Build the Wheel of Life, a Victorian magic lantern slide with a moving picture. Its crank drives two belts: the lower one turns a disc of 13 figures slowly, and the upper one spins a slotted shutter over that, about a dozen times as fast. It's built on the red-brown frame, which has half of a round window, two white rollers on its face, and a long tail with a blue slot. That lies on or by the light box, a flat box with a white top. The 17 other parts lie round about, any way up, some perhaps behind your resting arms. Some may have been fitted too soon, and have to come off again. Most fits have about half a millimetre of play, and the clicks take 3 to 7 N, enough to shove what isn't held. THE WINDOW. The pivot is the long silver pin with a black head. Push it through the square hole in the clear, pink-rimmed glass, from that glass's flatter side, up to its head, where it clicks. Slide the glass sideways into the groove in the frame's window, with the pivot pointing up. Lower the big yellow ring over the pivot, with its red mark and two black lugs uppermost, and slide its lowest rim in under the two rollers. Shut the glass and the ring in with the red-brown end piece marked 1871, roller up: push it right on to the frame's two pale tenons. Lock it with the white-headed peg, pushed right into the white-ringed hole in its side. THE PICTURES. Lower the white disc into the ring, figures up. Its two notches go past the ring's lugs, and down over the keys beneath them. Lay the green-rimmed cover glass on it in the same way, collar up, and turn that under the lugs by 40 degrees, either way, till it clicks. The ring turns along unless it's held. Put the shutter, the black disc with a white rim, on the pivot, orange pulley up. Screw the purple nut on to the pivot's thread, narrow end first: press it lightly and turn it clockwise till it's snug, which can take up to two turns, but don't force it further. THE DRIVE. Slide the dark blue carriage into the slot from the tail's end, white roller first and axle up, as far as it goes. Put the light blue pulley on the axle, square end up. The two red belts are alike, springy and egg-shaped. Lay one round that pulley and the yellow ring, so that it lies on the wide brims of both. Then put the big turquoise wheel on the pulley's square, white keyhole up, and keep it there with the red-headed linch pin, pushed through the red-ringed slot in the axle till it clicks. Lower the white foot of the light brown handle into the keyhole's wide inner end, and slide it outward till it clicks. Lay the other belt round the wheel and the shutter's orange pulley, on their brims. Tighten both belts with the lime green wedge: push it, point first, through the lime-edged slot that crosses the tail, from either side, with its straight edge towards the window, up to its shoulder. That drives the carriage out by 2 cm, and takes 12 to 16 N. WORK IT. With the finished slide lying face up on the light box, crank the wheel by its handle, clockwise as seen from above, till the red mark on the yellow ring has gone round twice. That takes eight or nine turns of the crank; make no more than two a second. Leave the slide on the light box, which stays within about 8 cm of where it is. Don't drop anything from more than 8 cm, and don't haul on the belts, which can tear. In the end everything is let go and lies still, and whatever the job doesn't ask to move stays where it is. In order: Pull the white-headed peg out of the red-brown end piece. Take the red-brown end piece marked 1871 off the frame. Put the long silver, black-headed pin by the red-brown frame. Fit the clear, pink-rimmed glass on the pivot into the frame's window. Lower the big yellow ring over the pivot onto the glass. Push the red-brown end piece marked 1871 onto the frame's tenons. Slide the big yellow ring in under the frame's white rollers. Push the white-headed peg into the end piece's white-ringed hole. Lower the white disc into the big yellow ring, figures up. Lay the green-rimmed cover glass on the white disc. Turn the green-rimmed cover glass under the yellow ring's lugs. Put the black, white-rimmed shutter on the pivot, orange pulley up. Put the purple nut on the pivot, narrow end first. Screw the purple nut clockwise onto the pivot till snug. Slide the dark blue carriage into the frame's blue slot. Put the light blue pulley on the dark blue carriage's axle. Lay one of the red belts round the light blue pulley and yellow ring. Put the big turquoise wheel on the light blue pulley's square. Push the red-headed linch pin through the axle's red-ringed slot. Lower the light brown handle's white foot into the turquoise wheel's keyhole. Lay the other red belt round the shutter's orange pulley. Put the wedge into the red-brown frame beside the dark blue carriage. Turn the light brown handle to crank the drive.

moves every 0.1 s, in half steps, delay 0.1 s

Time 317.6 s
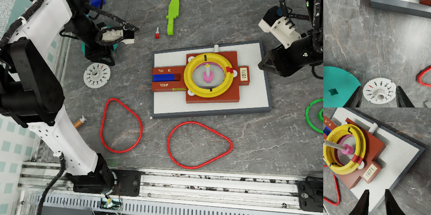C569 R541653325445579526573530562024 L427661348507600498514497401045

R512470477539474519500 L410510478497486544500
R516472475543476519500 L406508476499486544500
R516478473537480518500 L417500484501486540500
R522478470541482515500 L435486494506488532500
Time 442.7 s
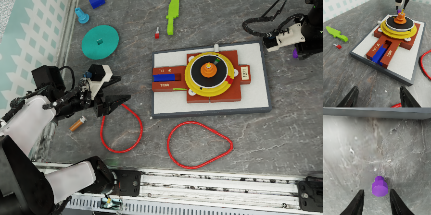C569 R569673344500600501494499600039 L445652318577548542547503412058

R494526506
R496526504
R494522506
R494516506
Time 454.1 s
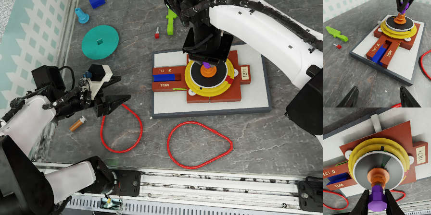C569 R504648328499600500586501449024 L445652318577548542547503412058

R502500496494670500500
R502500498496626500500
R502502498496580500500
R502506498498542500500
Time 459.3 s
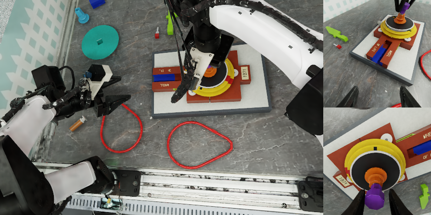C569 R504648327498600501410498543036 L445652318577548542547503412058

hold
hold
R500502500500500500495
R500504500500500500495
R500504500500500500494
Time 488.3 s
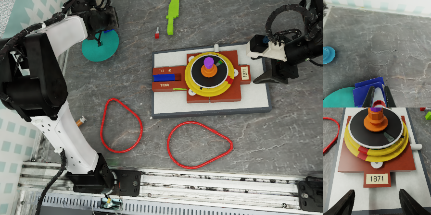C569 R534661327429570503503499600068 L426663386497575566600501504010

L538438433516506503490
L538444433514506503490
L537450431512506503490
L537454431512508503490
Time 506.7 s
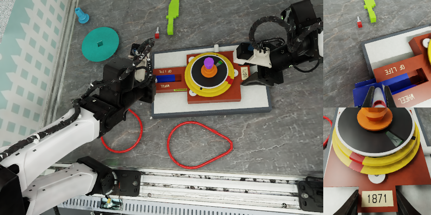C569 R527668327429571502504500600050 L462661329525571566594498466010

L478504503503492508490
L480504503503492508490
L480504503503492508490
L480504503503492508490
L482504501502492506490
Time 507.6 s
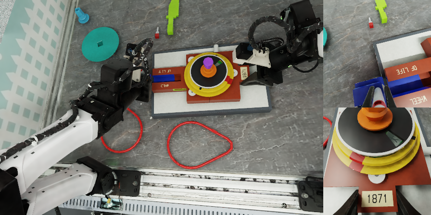C569 R527668327429571502504500600050 L457661330517570569596505472010

L516506497496506494490
L514504497498506494490
L510504497498504496490
L508502499
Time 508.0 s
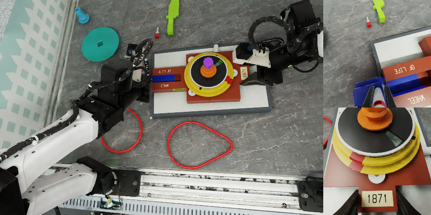C569 R527668327429571502504500600050 L459661330519570569595503470010

L504504498
hold
hold
hold
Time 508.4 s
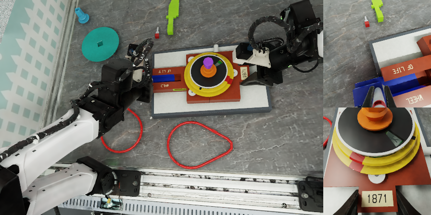C569 R527668327429571502504500600050 L459662330520571568595502470010

hold
L500498498
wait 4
L498498496
L498498496
L496498496
L496500496
hold
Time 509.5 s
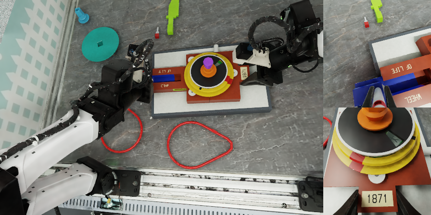C569 R527668327429571502504500600050 L459661329520570568595502470010

L498500498
hold
L500502498
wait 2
L502502500
hold
L504502502
L506500502
L506500502
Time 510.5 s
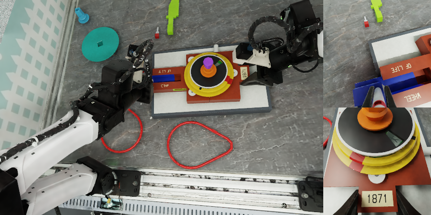C569 R527668327429571502504500600050 L459661329520570568595502470010

L504500502
L504500504
L504500504
L504500504
L504500504
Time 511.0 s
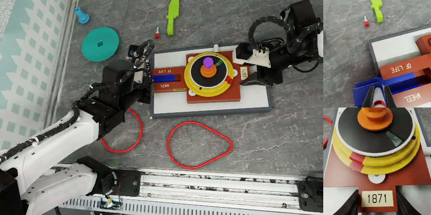C569 R527668327429571502504500600050 L459661329519570568595503470010

L504500504
L504498504
L504498502
hold
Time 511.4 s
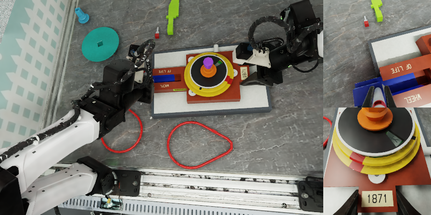C569 R527668327429571502504500600050 L460661329519571568595503470010

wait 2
L502498502500498498490
L504498502
L508498501
L508500501500496498490
L510500501
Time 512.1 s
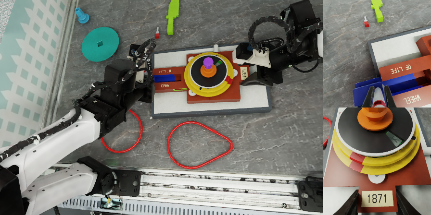C569 R527668327429571502504500600050 L460661329518571568596503472010

L500500500500500500490
L500500500500500500490
hold
hold
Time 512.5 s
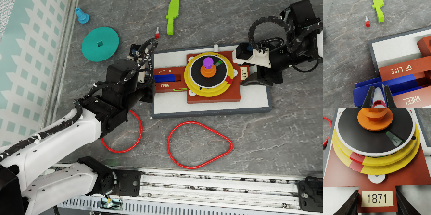C569 R527668327429571502504500600050 L460661329517571569596504473010

L504498500500504498509
L506498500500508496500
L506498500500506496500
L506496500502506494500
L506496502
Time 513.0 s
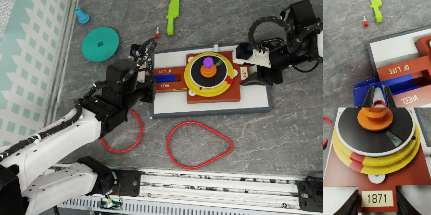C569 R527668327429571502504500600050 L461661329519571568596502471011

L506496502
L508496501
L508496501
L508496501
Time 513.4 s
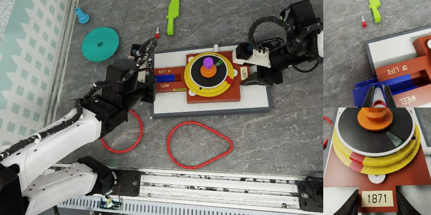C569 R527668327429571502503500600050 L462661329520571568595501470011

L508496501
L508496501
L508494501502498498500
L510494503
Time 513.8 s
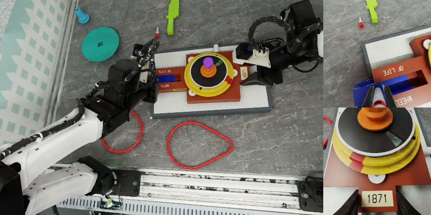C569 R527668327429571502503500600050 L463661329521570568595500470011

L514494503
L512494503
L510494503
L512494503
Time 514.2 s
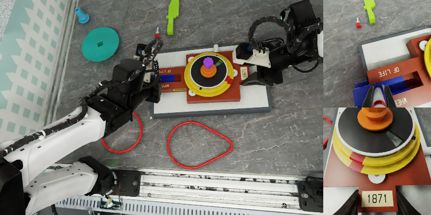C569 R527668327429571502503500600050 L466661329522570568595500470011

L510494503
L512494503
L514494503
L512494503
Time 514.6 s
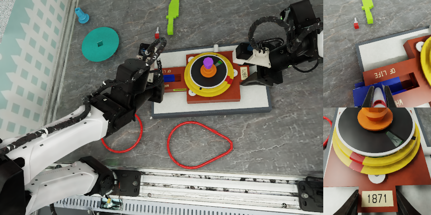C569 R527668327429571502503500600050 L468661329521570568595500470011

L512494503
L512494501
L512494501
L514494503
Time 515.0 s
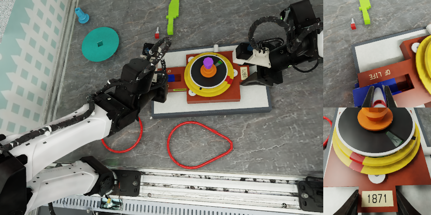C569 R527668327429571502503500600050 L470661329521570568595500470011

L514494503
L512494503
L512494501
L514494501
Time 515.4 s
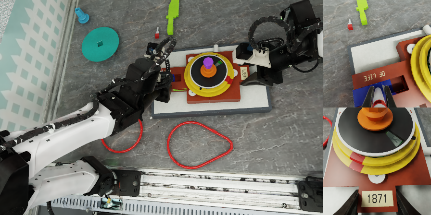C569 R527668327429571502503500600050 L472661329521570568595500470011

L512494503
L512494503
L514494501
L512496501
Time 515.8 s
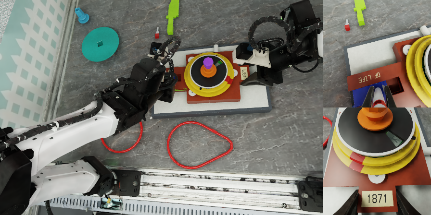C569 R527668327429571502503500600050 L475661329521570568595500470011

L512494501
L514494501
L512496501
L514496501
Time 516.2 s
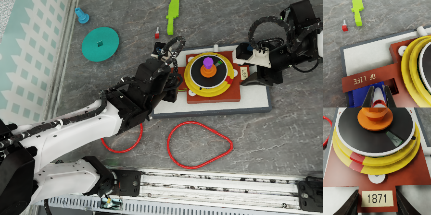C569 R527668327429571502503500600050 L477661329521570568595501470011

L514496501
L512494501
L514494501500498498500
L514496501
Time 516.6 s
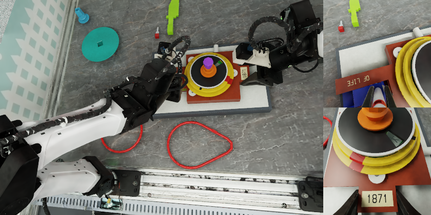C569 R527668327429571502503500600050 L479661329521570568595500470011

L514496501
L514494501
L514494501
L514494501
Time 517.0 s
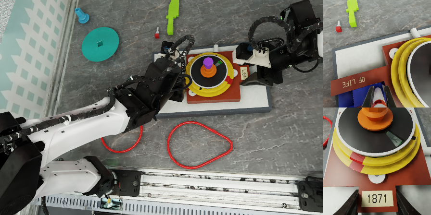C569 R527668327429571502503500600050 L481661329521570568596501470011

L512494501
L510494501
L512494501
L512494501
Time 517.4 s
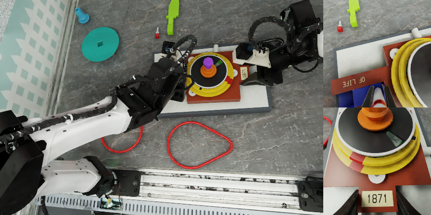C569 R527668327429571502503500600050 L481661329519571568596502471011

L512494501
L510494501
L510494501
L510494501
L510494501
L510494501
L510494501
L510494501
L510494501
L510494501
L504496500502502498490
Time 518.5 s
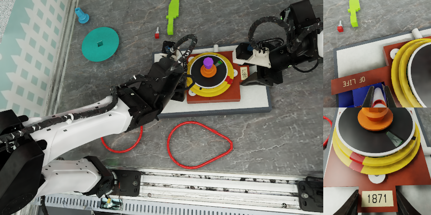C569 R527668327429571502503500600050 L481661329519571568596502472011

L498498500
L498500500502500498514
L498500500502502498512
L493480480502502500510
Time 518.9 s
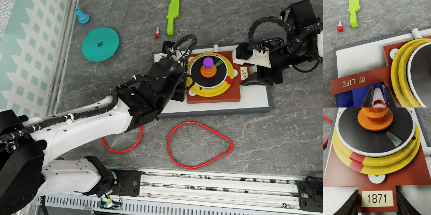C569 R527668327429571502503500600050 L482661328521570568596500471022

L477460463
L472438448
L470424442
L471450458
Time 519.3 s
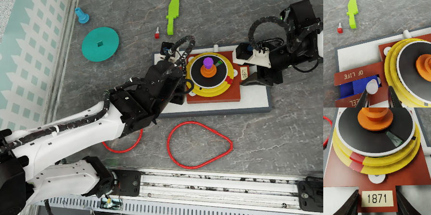C569 R527668327429571502503500600050 L484652322526568569594497467022

L461486481497492510500
L453520491493488517500
L454526495495490516500
L458520497497490516500
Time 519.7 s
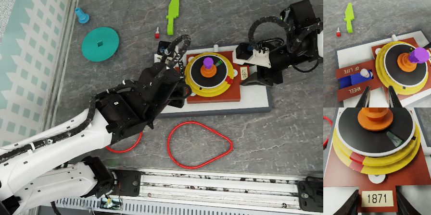C569 R527668327429571502503500600050 L484648320527568568594495467022

L460518499499492514500
L464516498499492514500
L470512500501494510500
L476508500501494508500
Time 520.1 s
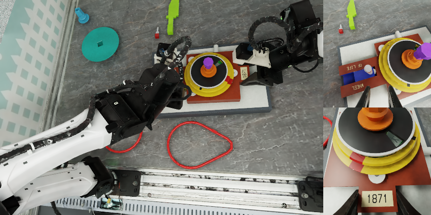C569 R527668327429571502503500600050 L481649320524570568595498469022

L484506501500496504500
L492502501
hold
hold
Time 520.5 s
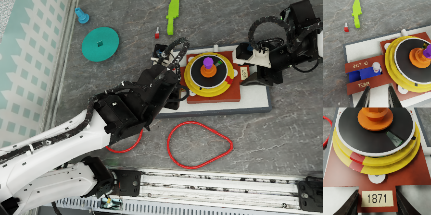C569 R527668327429571502503500600050 L479650320521570568596500471022

hold
hold
L484486507498494504500
L465472512494486506500
L450458533494474504500
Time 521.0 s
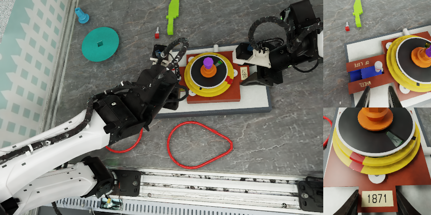C569 R527668327429571502503500600050 L476651320517572567596502473022

L450444554500468498500
L460450555502470496500
L456464555502468496505
L454472557500466498505
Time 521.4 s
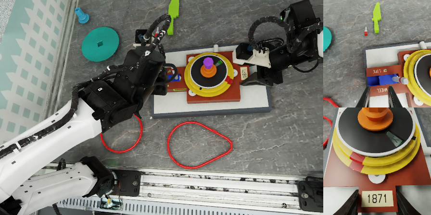C569 R527668327429571502503500600050 L468643328507571570599502489023

L460476555500468498500
L458478559500468496500
L454480561500468496500
L456484559500470496500
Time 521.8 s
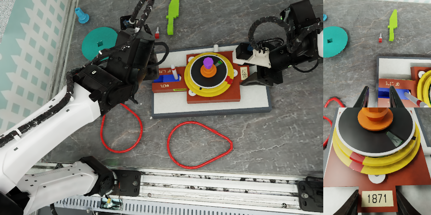C569 R527668327429571502503500600050 L459641336495572569600502506026

L454486561502468496505
L454488563502468496505
L454490563502468496500
L450494566502468496500
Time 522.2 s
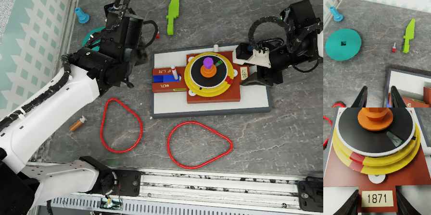C569 R527668327429571502503500600050 L450640345483572567597502522031

L448496566502468498500
L446498566502468498500
L444500568502468498506
L442502568500468498506
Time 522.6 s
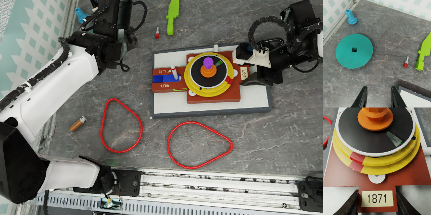C569 R527668327429571502503500600050 L441641355473572563593502538033

L440504568500468498500
L441508570500468498500
L440512568500470498500
L440514568500472498500
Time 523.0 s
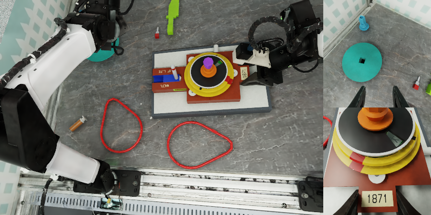C569 R527668327429571502503500600050 L431643365463573558585502552036

L440516566500472498505
L442518566500474500505
L442520568500474500500
L442526566500474500500
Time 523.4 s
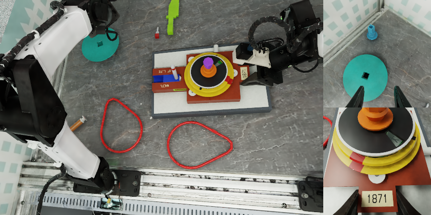C569 R527668327429571502503500600050 L420645376456573552578502563041

L442530564500476500500
L442534562500476500500
L442540562500478500500
L446542560500478500500
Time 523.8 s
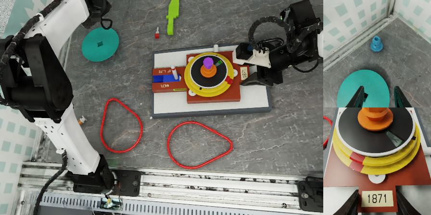C569 R527668327429571502503500600050 L411650386450573547570502571041

L452542553498480500500
L463536541498484500500
L472532532498486500500
L476528526498488500500
